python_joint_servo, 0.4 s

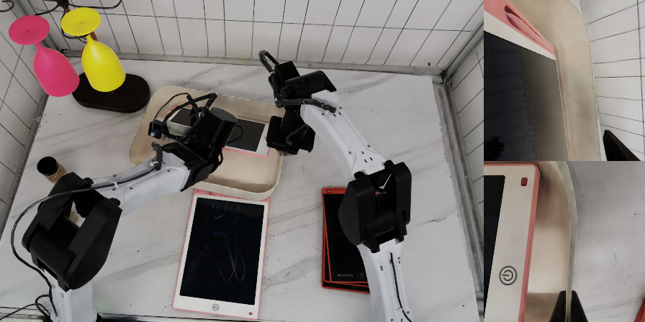R joints 24 140 130 -80 -5 35, 425 -93 75, -4 9 -99, -17 -98 -9, 3. L joints -33 115 74 -6 -37 -102, 474 111 101, 79 18 -59, 61 -21 76, 70. Camera 14 -3 877, 43 1 -90, 5 -100 1
right.servo_j([0.424, 2.438, 2.270, -1.391, -0.091, 0.603])
right.gripper.move(0.003)
left.servo_j([-0.578, 2.007, 1.294, -0.100, -0.643, -1.775])
left.gripper.move(0.070)

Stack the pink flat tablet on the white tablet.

right.servo_j([0.407, 2.455, 2.281, -1.354, -0.050, 0.703])
right.gripper.move(0.000)
left.servo_j([-0.559, 1.959, 1.256, -0.010, -0.625, -1.765])
